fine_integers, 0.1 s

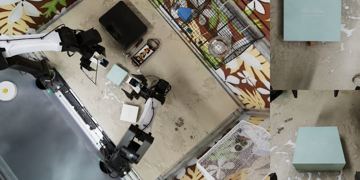R 323 -26 76, -28 88 -38, 96 29 -4, 94. L 270 158 94, 10 -37 -92, -96 -29 1, 94. Camera 278 -135 924, 6 7 -100, 77 -63 0
32341,-2603,7564,-12413,-16303,-7898,9385,26980,15793,9375,23015,-17035,4552,9359

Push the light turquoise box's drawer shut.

32662,-2462,7891,-12255,-16439,-7974,9434,27086,15383,9982,22768,-16991,4756,9457
